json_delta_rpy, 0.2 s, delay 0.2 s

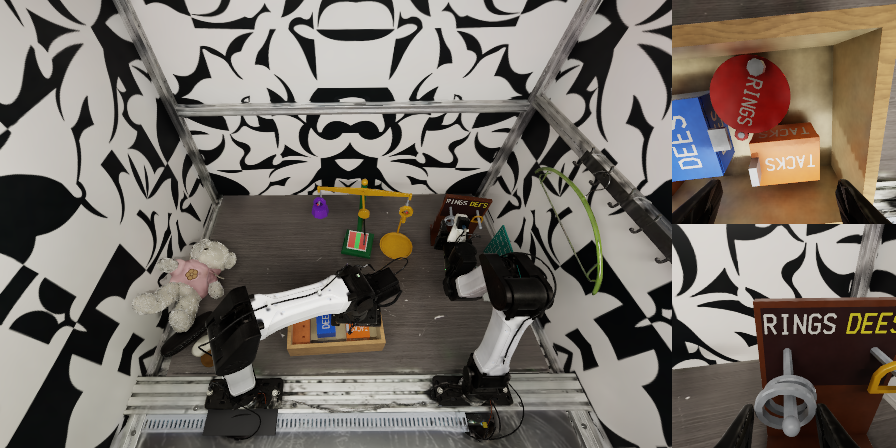R 469 -332 150, 98 -19 -2, -19 -98 0, 40. L 164 4 125, 13 -5 -99, -5 -100 4, 77. Camera -123 63 903, 62 -1 -78, -1 -100 0

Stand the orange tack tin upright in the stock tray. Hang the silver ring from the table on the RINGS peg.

{"right": {"position": {"x": -0.2, "y": -0.3, "z": 0.3}, "grip": 0.33}, "left": {"position": {"x": 15.3, "y": 21.0, "z": 12.1}, "rotation": {"roll": -0.8, "pitch": -2.7, "yaw": -7.7}, "grip": 0.86}}
